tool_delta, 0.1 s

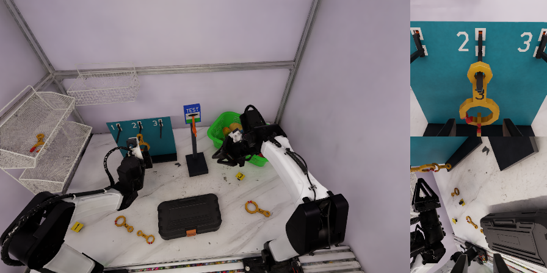R 40 570 439, -69 70 18, 67 72 -21, 24. L -283 626 534, -16 12 98, 99 0 16, 41. Camera 822, -1 72 70, 100 1 0

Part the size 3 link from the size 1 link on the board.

R500500500500500500499 L505500521499501500501
